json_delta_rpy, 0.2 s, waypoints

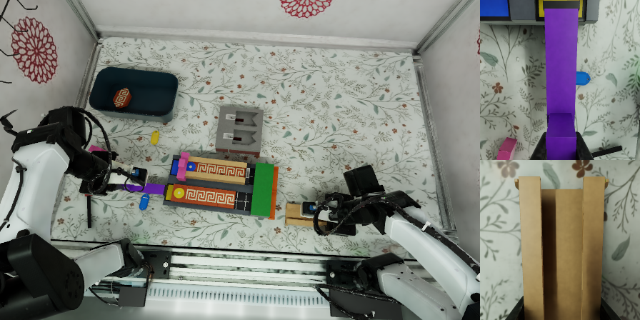R 147 -203 22, 1 34 -94, 100 -4 0, 56. L 193 341 107, -2 -20 -98, -100 6 1, 20. Camera 25 37 800, 34 0 -94, 5 -100 2

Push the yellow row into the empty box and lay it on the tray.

{"right": {"position": {"x": 0.5, "y": -0.3, "z": 24.4}, "rotation": {"roll": 0.1, "pitch": 0.2, "yaw": 0.0}, "grip": 0.43}, "left": {"position": {"x": 0.4, "y": -0.3, "z": 0.6}, "rotation": {"roll": 0.0, "pitch": -0.4, "yaw": -0.4}, "grip": 0.05}}
